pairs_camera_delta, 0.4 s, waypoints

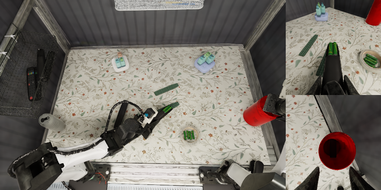R 525 43 664, 36 1 93, 88 31 -35, 49. L 54 109 775, 73 -35 58, 62 69 -37, 34. Camera 868, -6 -43 -90

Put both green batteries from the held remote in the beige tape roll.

R: position x=-122 y=-4 z=+21 rotation rx=-8.8 ry=-5.4 rz=+14.1 grip=+1 | L: position x=+0 y=+0 z=+0 grip=-34
